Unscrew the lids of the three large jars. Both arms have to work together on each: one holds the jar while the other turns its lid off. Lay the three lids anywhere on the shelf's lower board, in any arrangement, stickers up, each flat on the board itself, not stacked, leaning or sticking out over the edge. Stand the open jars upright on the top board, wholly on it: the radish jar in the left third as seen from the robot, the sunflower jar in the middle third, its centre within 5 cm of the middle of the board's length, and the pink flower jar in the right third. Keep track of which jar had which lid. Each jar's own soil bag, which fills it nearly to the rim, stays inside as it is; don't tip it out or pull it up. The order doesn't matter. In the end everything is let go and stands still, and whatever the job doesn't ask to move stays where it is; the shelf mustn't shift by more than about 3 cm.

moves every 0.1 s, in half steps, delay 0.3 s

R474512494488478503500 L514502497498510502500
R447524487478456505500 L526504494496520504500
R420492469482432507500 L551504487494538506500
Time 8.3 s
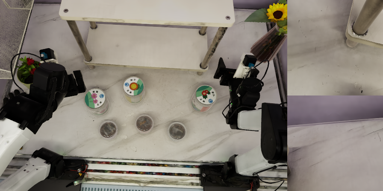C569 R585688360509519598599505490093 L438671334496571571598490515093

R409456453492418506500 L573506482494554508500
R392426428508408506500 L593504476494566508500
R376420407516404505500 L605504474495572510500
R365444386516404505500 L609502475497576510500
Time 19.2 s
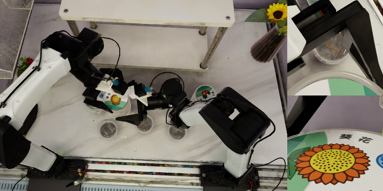C569 R477679312400501490490502600093 L481669313556577469452500412082

hold
R500498502500502500460 L502502504500496502490
R500498502500502500460 L504500508500492502490
R500500498498498500460 L509502523502478502490
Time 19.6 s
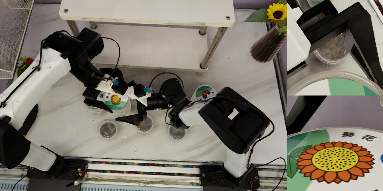C569 R477680312400502490490501600093 L481669313556577469452500412082

R502500498498498500460 L514500537500462502490
R502500498498498500460 L517500547498434500490
R502504494 L518500559498412498490
R502506492 L512498561498394498490
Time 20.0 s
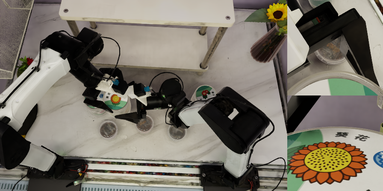C569 R477679313400501492492501600083 L481668313557577472456500410082

R502506492 L506496566498382496490
R501506490 L496496564500378496490
R501506490 L486496563502376496490
R502504492 L476498560504374498490
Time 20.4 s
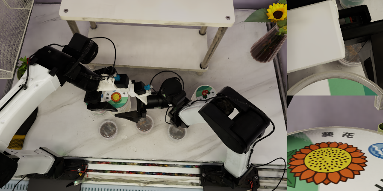C569 R477679314400501493493502600083 L482668315563578494494497400082

R504504494 L468498560506374498490
R504504496 L461498554508374498490
R504504500 L453500551510374499490
R504502502 L454500543510386501490
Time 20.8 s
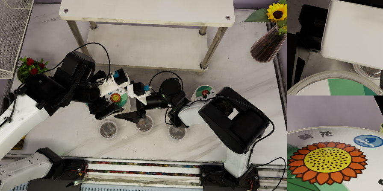C569 R477679313400501491491503600083 L481669315558578522541496409082

R504500504 L456498535512396505490
R502496504 L465496524511424509490
R498488506 L475496514507448516490
R497484510 L488488509505474512490
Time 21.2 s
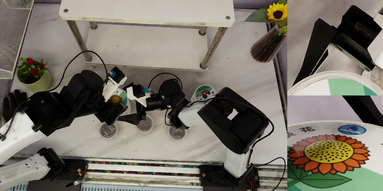C569 R477681311401503490490503599083 L480668314545578544575494434082

R497484514502506504490 L504482504504494508490
R497484514502506504490 L510480507504500504490
R497486514502506504490 L513482511506500502490
R497486512 L511494511
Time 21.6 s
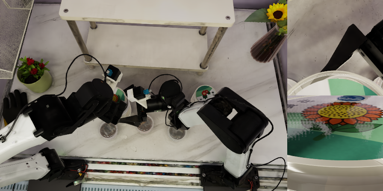C569 R477681310401503488488502599083 L479665314534579551585498447082

R497488510 L508502508
R498492506 L506506508
R500496504 L506506508
L506504508
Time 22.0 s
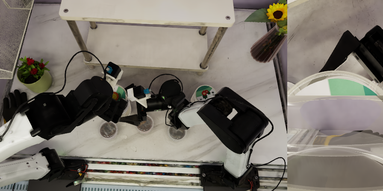C569 R477680311401502489489501599083 L479662314535578552584498446082

L506504508
L505502510
L502498508
L502496508
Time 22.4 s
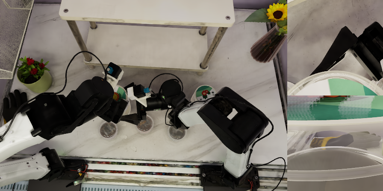C569 R477680312400501490490501600083 L480663314534579552584499446082

L502496506
L502496504
hold
hold
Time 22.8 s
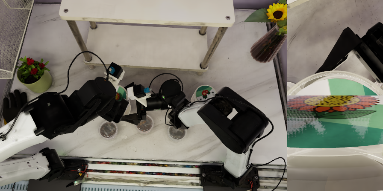C569 R477680312400501490490501600083 L480663315533578553585500447082

hold
R514492495502498502490
R530488494504498504490 L500500498
R570492494502504502490
R604502490500506498490 L498498498
R630518498485516491490 L504492500500502498490
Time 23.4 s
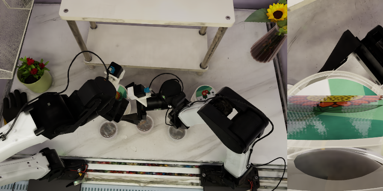C569 R478679313400501491491500600083 L480663315533578554585500447082

R637526508475524485490 L508486504502502496490
R623516521463536480490 L523482519507504490490
R606508530452544475490 L536482534513506485490
R580472535457548477490 L548492561519506481490
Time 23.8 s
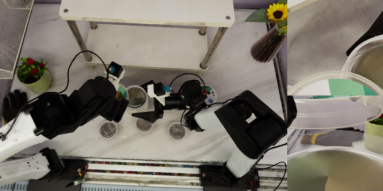C569 R497678316400502504504503600083 L481662316534577554584500446082

R569456542459552476490 L553504581523504479490
R559432551467552480490 L550528595521502481490
R558410559477554483490 L548542601521500483490
R560396561483554485490 L544548604519500485490
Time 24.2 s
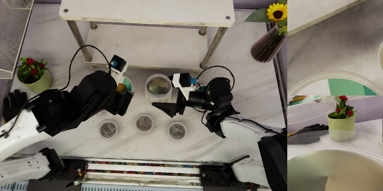C569 R513666322404508528528510595083 L486659324540569560584499446082

R562392558485554487490 L540550602519498485490
R562378564491556490490 L536558594515498487490
R562366568500558494490 L531566588512498491490
R545370583508556498490 L527578581500500498490
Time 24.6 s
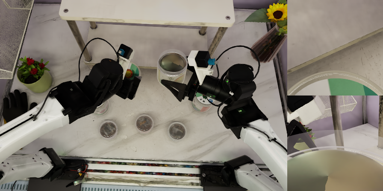C569 R521641331415509552553508585083 L491669340540563567586500449082

R528376599516554503490 L522588575492500504490
R489428625510548503490 L526582573483500509490
R458468639508542504490 L534566574481502509490
R433504646502534502490 L541550576480502507490
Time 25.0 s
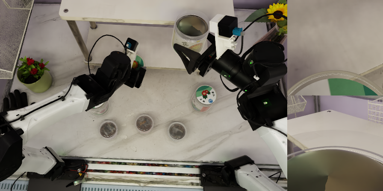C569 R529612342433500574574500567083 L493684353535564568588502453082

R425516649500532502490 L536552572478502507490
R422514635502526502490 L529552556479500509490
R419508621504522502490 L523550545479500509490
R431506588506512504490 L511546521480502507490
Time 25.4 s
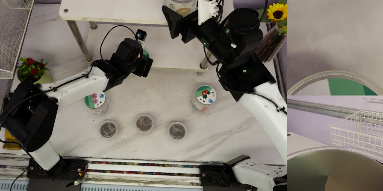C569 R518613365445503584584501555083 L500691368532570564589502454082

R440506562508504504490 L503540510480502505490
R460512530506500504490 L496536502482500505490
R471514512506496502490 L498532502484500505490
R478516501504496500490 L500526502488500503490
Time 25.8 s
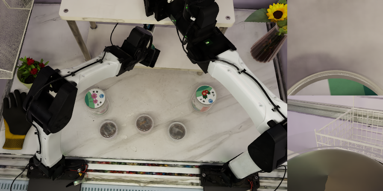C569 R507617382452503588588500548083 L504695376530574560589502454082

R480522499500496500490 L500524500490500501490
R480528499 L498522498492500500490
R480532499496496496490 L498520496492500500490
R480530499 L498520494492500498490
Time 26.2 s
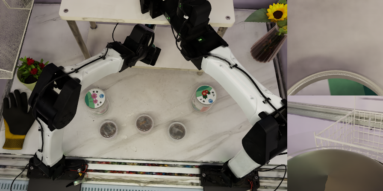C569 R505617383452501588588500548083 L505696378528576559589502454082

R480528499 L498518494492500498490
R480528499 L496520494492500498490
R480528499 L496520494492500500490
R484528501 L496518494492500500490
R490524503 L496516494
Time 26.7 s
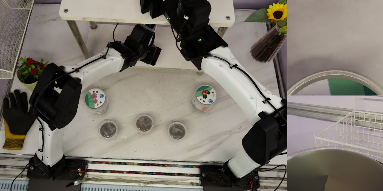C569 R505617383452501588588500548083 L505697378529576558589502454082

R496514504 L498508496
hold
hold
hold
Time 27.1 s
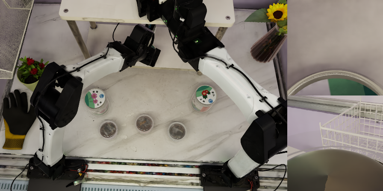C569 R503621383451503587587500549083 L505699377528578556588501453082

R500500500502500500514 L500496502502500500514
R500500500502500500511 L500496504502500500511
R504498494502500500510 L500492502504500498510
R507502488 L500488500506500498500
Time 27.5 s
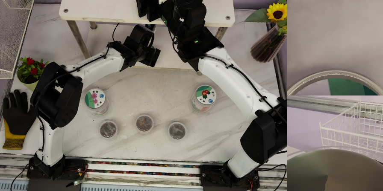C569 R503621383451503587587500549083 L505699377529578555589501454082

R520506467 L493478488508498496500
R533498446496500498500 L487470477510498495500
R553496409492500496500 L471456452510498495500
R565498388490500495500 L462444430510498495500
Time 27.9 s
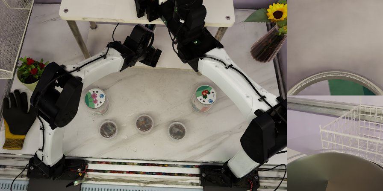C569 R503621383451501587587500549091 L505699377529578556589500454091

R572494361492496494500 L450434409508498498500
R573490347494492496500 L444430395506500500500
R550488339502474502500 L433440382498502506500
R524488336510456505500 L418456371489504511500
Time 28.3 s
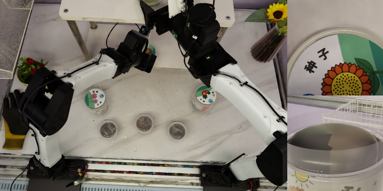C569 R512621367450503587587500550091 L498696367529578556589500455091

R487514347518432505500 L404474367481504517500
R461534354526414504500 L394486364473506520500
R450570373530406500500 L390488364471506520500
R449592381534404498500 L388490364469508520500
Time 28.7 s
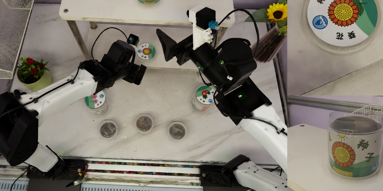C569 R519617340436496577577499564091 L487686350529579554588500453091

R451606389536406496500 L386490367469508520500
R458612394536410494500 L386490369469510522500
R462626408530414492500 L390490370471512520500
R467636418524420493500 L392488372473512518500
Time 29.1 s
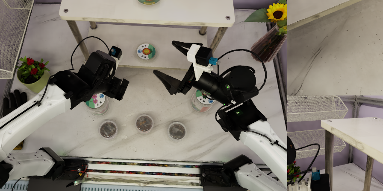C569 R512635325410490542542491590091 L472679332525585546588500453091

R468640440508434492500 L407486391479510513500
R471640456493446490500 L423484410485508509500
R477608479483468489500 L449482451496504504500
R480588497473484488500 L471474484506502498500
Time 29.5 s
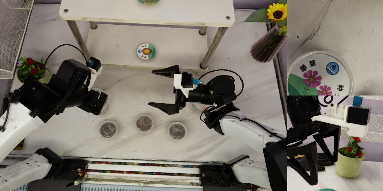C569 R505662316400495503504488599091 L457673317521590538588500452091

R486542505481494491500 L490478497508502498500
R490516509490498497500 L498486498508504498500
R494506506492500496500 L500492494504506500500
R496506504492500496500 L500494494504506500500
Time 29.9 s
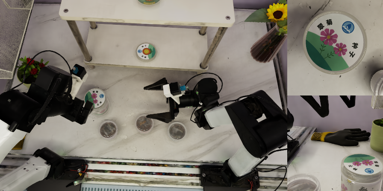C569 R502678314400500491491498600091 L450670313520590538589499454091

R496506504492500496500 L500494494504506500500
R496506502492500496500 L500494494504506500500
R496506502492500496500 L500496496
R498504502494500498500
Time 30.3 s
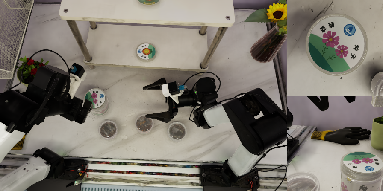C569 R502678314400500491491498600091 L450670313521590539589500453091

hold
hold
hold
hold
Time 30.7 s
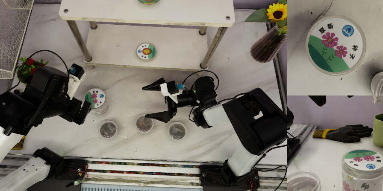C569 R501679314400501491491501600091 L450669312522589540588500452091

hold
hold
hold
L516498525514500493500
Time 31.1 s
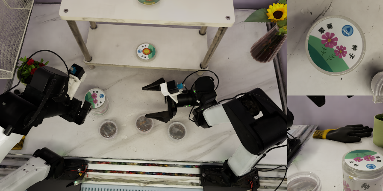C569 R501679315400501491491502600091 L450669312522589540587500451091

L529492550529500484500
L540506574543498475500
L547514587554498471500
L545542581552498471500
L541556578550498473500
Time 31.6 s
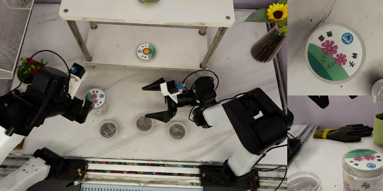C569 R501679315400501491491502600091 L452671316525585546587500451091

L532566562535498480500
L525566551521498489500
L520546541510498495500
L514540531500498500500
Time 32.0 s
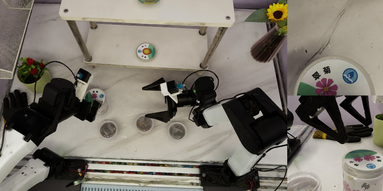C569 R501679315400501491491502600091 L456687322532575558587500451091

L507528518498500502500
L500522508496500502500
L500508506
L500504506
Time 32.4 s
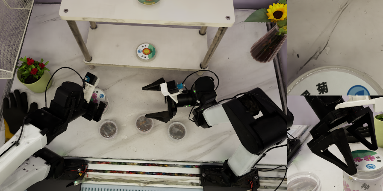C569 R501679315400501491491501600091 L458697325531577555587500451091

L500500506
L500500506
L500500506
L500500506
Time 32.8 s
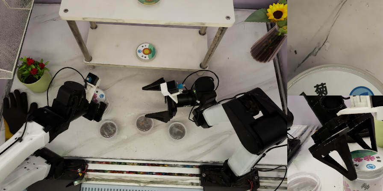C569 R501679315400501491491501600091 L458698325531578554587500451091

L500500506
hold
hold
hold
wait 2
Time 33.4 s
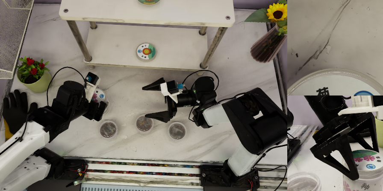C569 R501679315400501491491501600091 L458698326531577555587500451091

L500504496498500502460
L500506492496502502460
L503506478492514504460
L508506463486524507460
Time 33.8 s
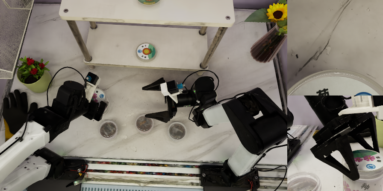C569 R501679315400501491491501600091 L458698326531577555587500451082

L517488443482554507460
L524470426480578505490
L524436426486598497490
L526406432495610486490
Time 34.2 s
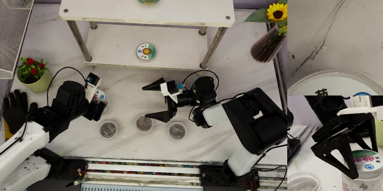C569 R501679315400501491491501600091 L459698324534579551583501444082

L521384453503606482490
L518384459503600482490
L520398465503592486490
L524410469503588490490
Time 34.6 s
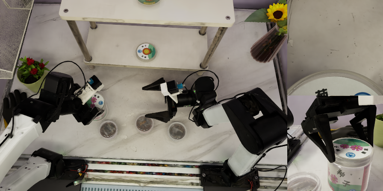C569 R501679315400501491491501600091 L459687319552581529553497415082

L542432461504586492490
L555448455504586492490
L571464444500588492490
L580470435496590492490
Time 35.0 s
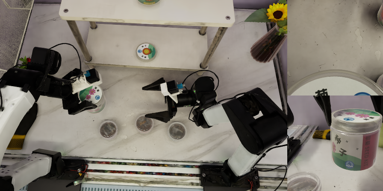C569 R501679315400501491491501600091 L461674321561579509515500401082

L577474443494578494490
L571474450492568494490
L556474465492544494490
L545476477492524494490
